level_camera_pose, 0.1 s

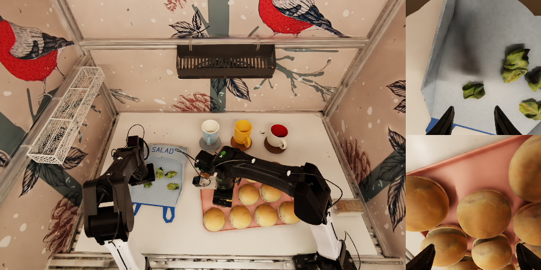R 74 807 343, 9 100 2, 19 -3 98, 92. L -251 847 415, -1 99 10, 97 -1 24, 49. Camera 897, -1 79 61, 100 1 0
R518702336509600502519497598092 L437712354499599510597499524049

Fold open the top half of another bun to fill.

R518702338511599501517497598093
